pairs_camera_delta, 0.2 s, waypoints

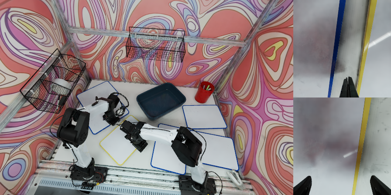R -71 292 853, -14 54 83, 75 60 -27, 90. L -231 186 933, -3 63 78, 77 51 -39, 0. Camera 881, 3 -63 -78

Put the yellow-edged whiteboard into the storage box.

R: position x=-3 y=-7 z=-8 rotation rx=+0.0 ry=-0.5 rz=+0.5 grip=+1 | L: position x=+0 y=+0 z=+0
